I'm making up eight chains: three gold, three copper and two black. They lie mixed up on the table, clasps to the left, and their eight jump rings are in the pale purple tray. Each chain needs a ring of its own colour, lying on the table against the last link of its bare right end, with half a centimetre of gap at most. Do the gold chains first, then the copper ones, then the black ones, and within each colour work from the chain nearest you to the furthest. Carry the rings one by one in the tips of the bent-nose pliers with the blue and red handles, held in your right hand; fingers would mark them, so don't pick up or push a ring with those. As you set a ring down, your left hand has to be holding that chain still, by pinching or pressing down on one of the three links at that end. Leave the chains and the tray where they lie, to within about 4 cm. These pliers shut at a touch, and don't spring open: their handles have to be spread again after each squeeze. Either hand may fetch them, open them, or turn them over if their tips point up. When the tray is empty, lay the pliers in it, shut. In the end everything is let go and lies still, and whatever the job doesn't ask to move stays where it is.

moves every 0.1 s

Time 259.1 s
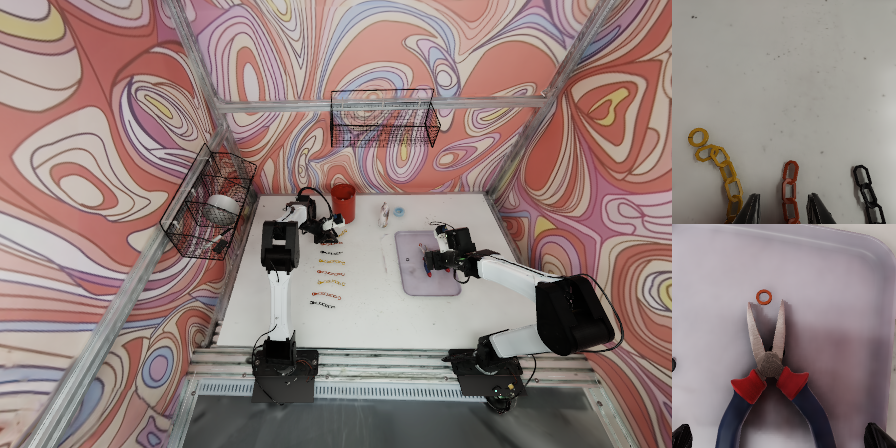C551 R587706375492583555598498517091 L493713404571570502505498400027

R494498498501491501500
R493503499501494501500
R494509499501496502500
R495515499501496502500
R495520498500496502500
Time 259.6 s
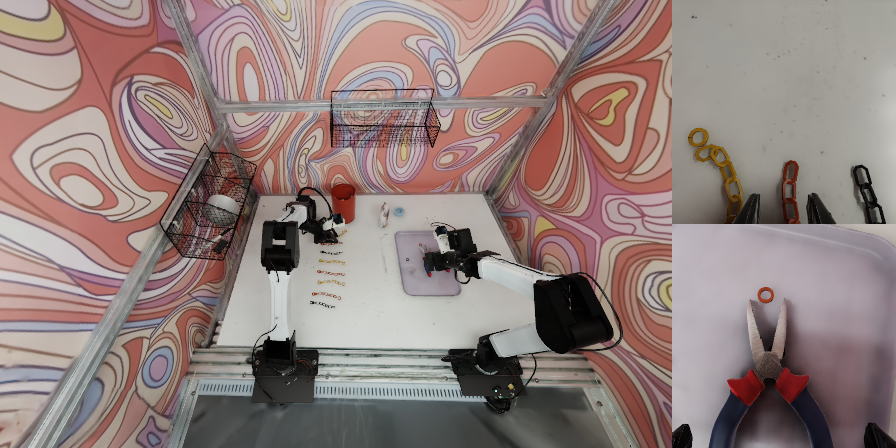C551 R587708375490583555598498520091 L493713404571570502505498400027

R495518498500496501500
R495513500502496502500
R495510501502496502500
R495508500502496502500
R495509499501496501500
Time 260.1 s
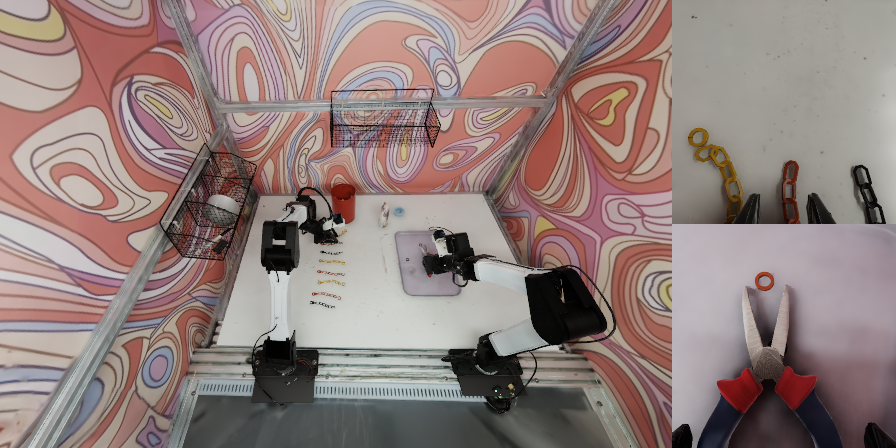C551 R587713375490583555598498520091 L493713404571570502505498400027

R496510498501496501500
R496512497501496501500
R496509497500496501500
R496505498501497501500
R496502499501497501500
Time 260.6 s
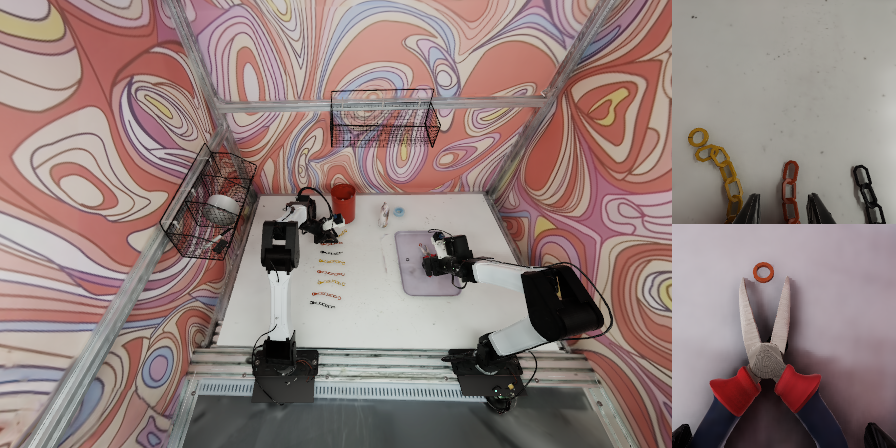C551 R587715375490583555598498520091 L493713404571570502505498400027

R496502499501497501500
R496503498500497501500
R496503498500497501500
R497503497500497501500
R497503498500497501500
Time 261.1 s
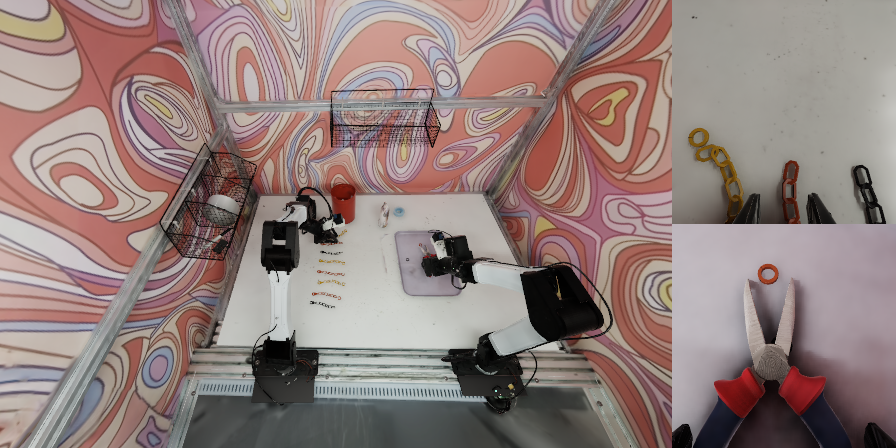C551 R586715375489582556598499522091 L493713404571570502505499400027

R498502499
hold
hold
hold
hold
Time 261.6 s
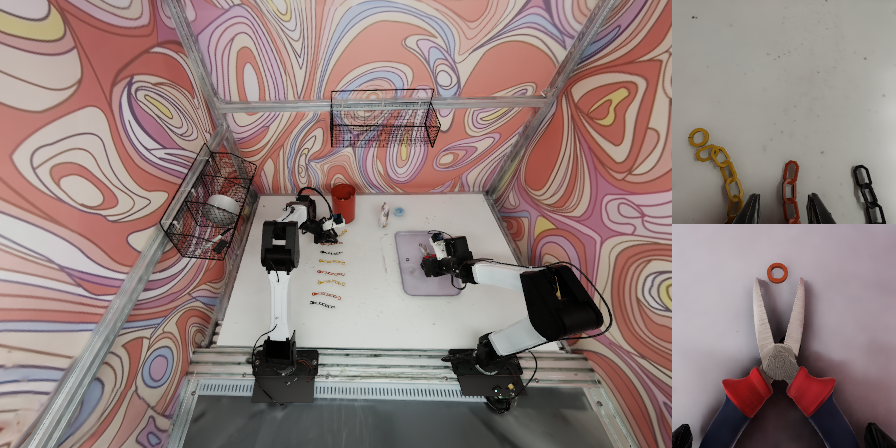C551 R586715375487582556597499524091 L493713404571570502505499400027

hold
R502497500499501500494 L502503498500498500500
R502493500499501500494 L503505497500496500500
R501493500499500500489 L504508496500496500500
R501492501500500500489 L504507497501497500500
R500491503501500500491 L503499501503498500500
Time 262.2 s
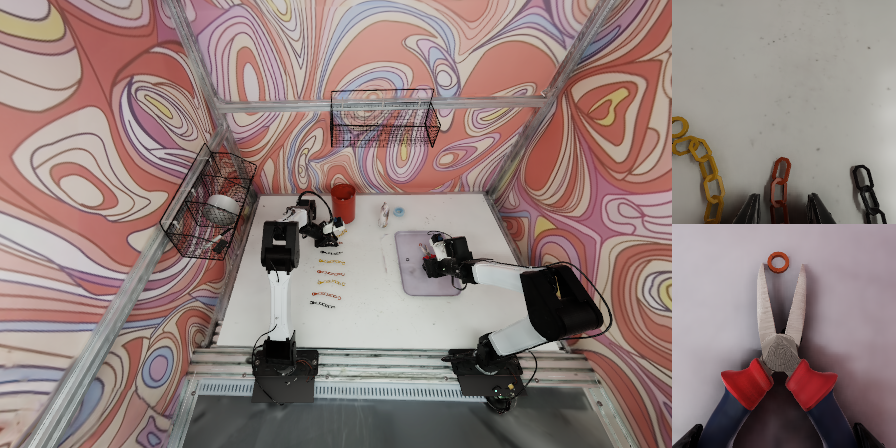C551 R586716374487583554597499524076 L492717403571570503508496400027

R500491504 L502495502503498500500
R500490504 L502494501
R500490505 L502494499
R500491504 L502494499
R500493504 L501494498
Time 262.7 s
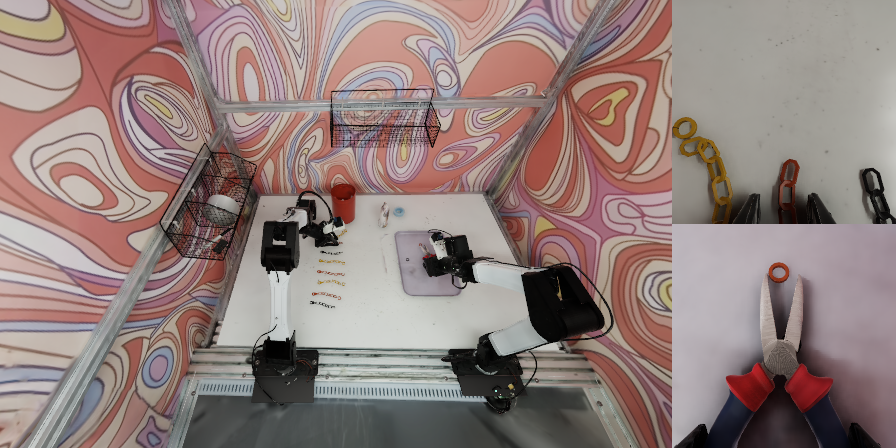C551 R585714375487583555597499524074 L493717404572570505509497400027

R500496501 L501494499
L501494500
R501500500500501500494 L501495501
R501500500500501500494 L501498500
R501500500500501500489 L501502499
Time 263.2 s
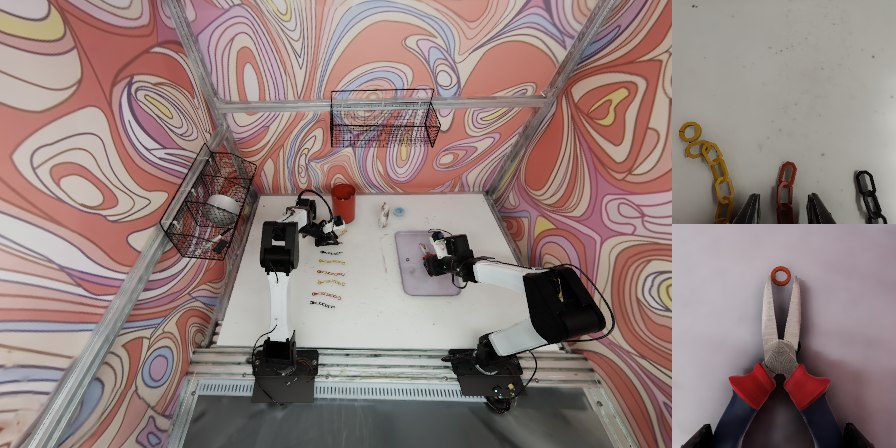C551 R585714375487583555597499524067 L493715403572570506510498400027

R500500500500500500489 L500505499
R501500501500501500489 L500505500
R501500501500501500494 L499505501
R500496501500500500494 L499505500
R500492500500500500494 L499505500
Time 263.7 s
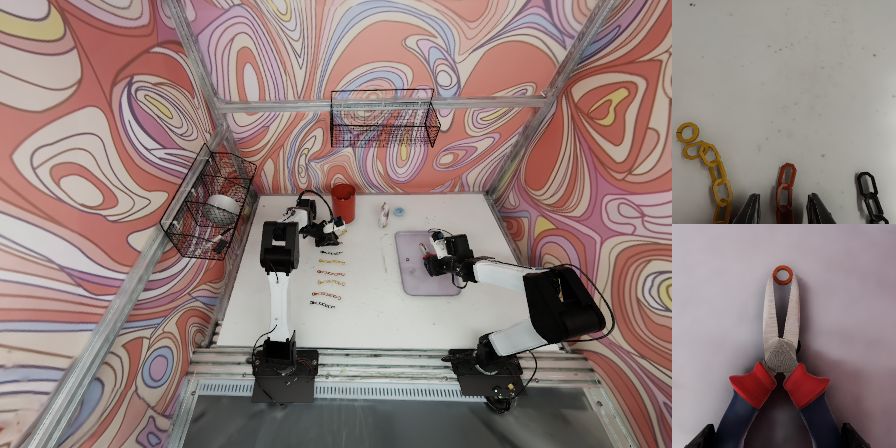C551 R586714374487583554597499524066 L493716403571570506509498400027

R500488500501500500504 L499505500
R500486501 L499505500
R499484504 L499505500
R499484506 L499505500
R499484506 L499505499
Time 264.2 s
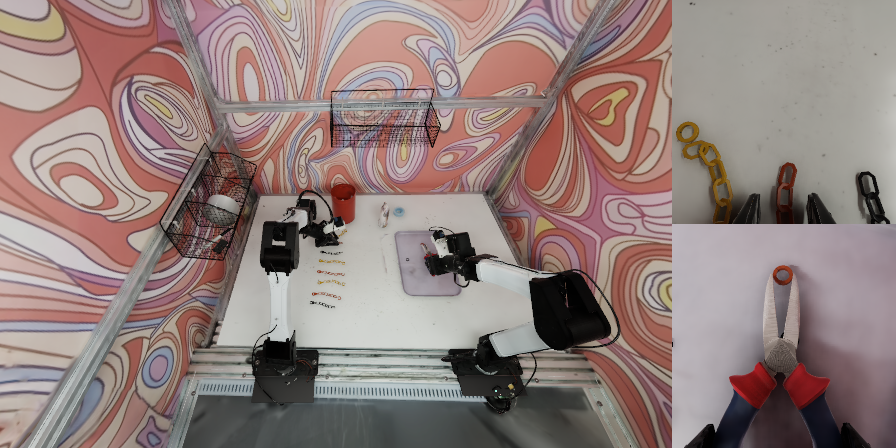C551 R586711373487584553597499524066 L493716403571570506509499400027

R499485505 L499505499
R499487505 L500505499
R499490505 L500505499
R499492506 L500505499
R499492506 L500504499
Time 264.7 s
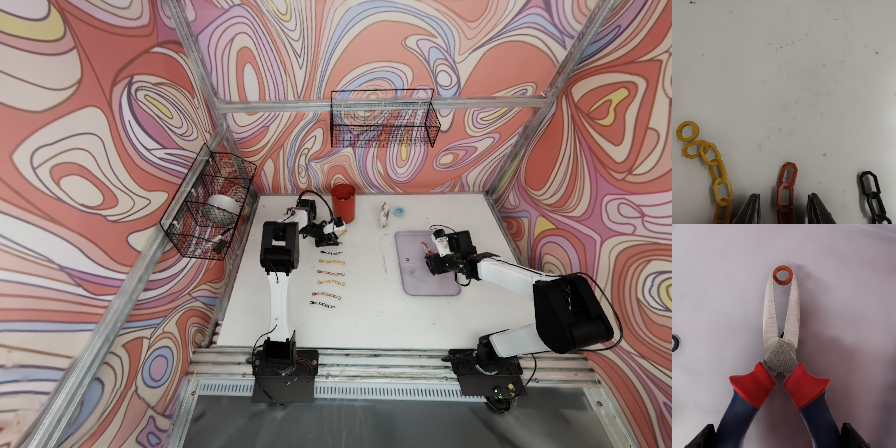C551 R586709373487584553597499524066 L493716403571570506510499400027

R499492507503500501500 L500504499
R499492507503500501500 L500504499
R499493506503500501500 L500504499
R499495504 L500504499
R499497503 L500503499
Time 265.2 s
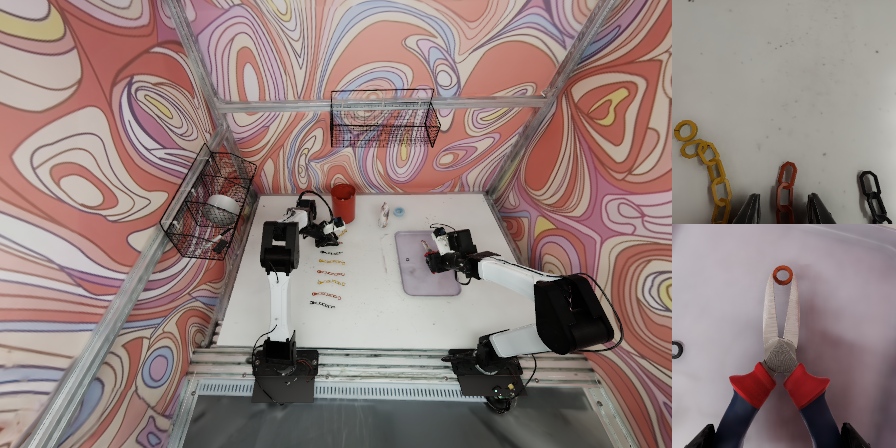C551 R586708374487583554597499524066 L493717403571570506510499400027

R499498503 L500502499
R499498503
R500498502
R500499502
hold
hold
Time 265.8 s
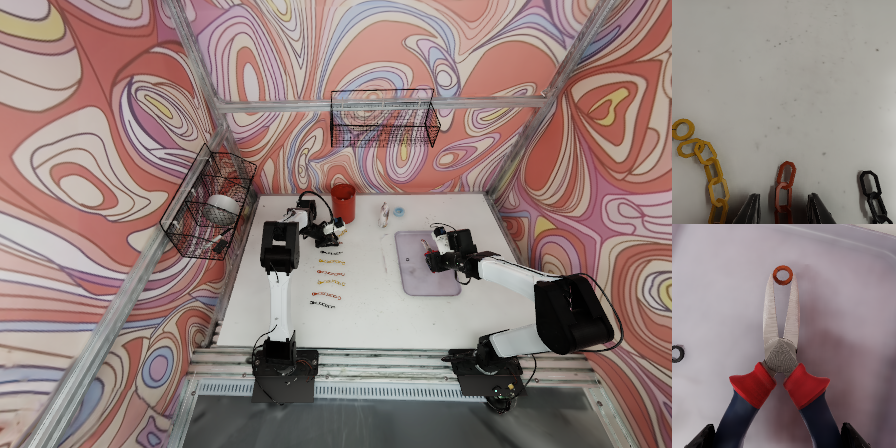C551 R585707375487583555597499524066 L493717403571570506510498400027

hold
hold
hold
R498495500 L500500500500500500494
R497489500500499500500 L500500500500500500494
R490483503500495500500
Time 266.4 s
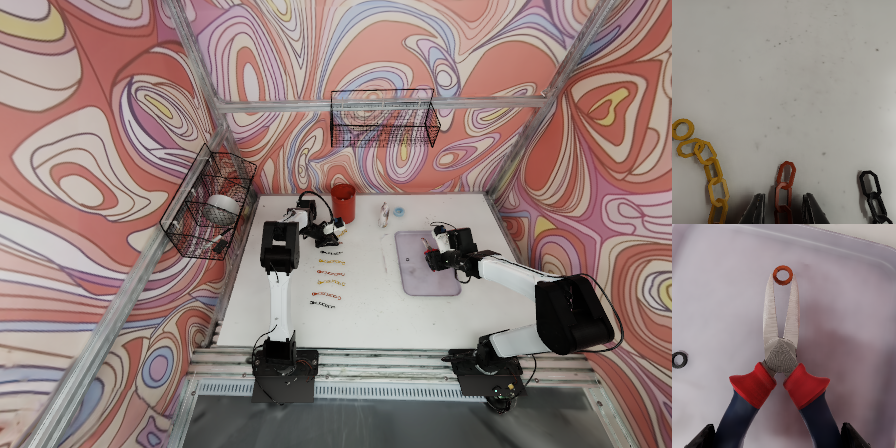C551 R585705376487582556597499524066 L493717403571570506510498400021

R484480503499492500500
R472486504498485500500
R461493502496480500500
R455504502495476499500
R453512502494475498500
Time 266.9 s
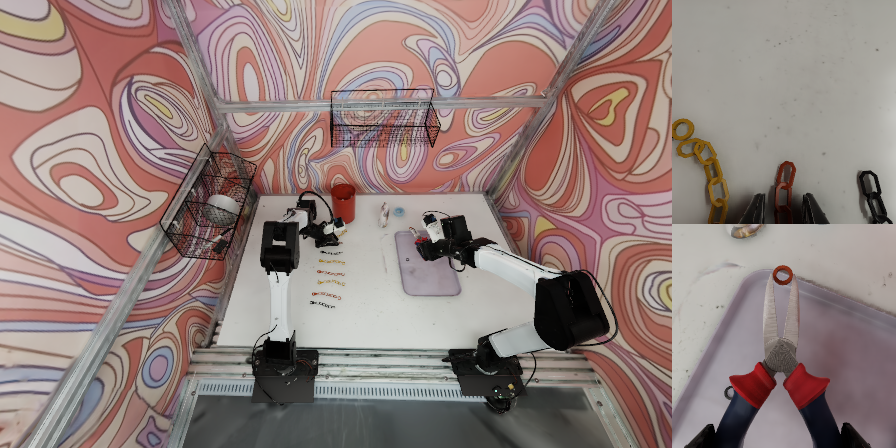C551 R574696382476579557591499541066 L493717403571570506510498400021

R466515497494481498500
R466513498495480499500
R463510501495479499500
R468510501496482499500
R464510501496480499500 L500500500500500500494
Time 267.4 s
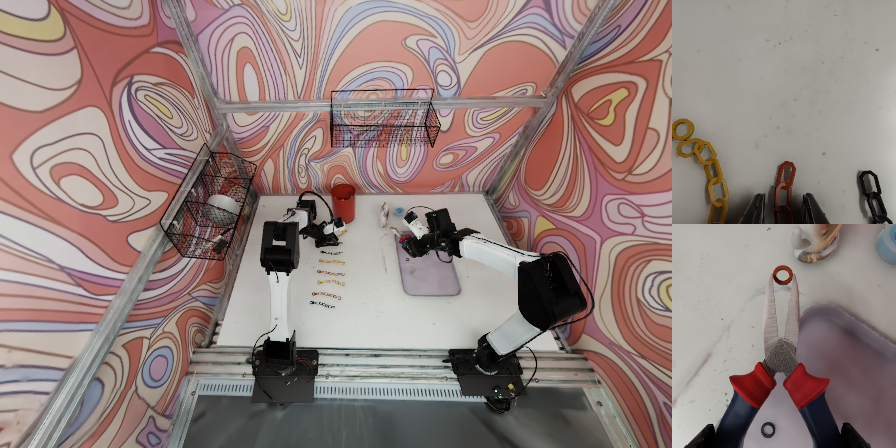C551 R561697386466580550580498559066 L493717403571570505510498400020

R462511499495478499500 L500500500500500500494
R468511499495482499500 L500500500500500500490
R464512498495480500500 L500500500500500500492
R462513496495478499500
R468514495494481499500
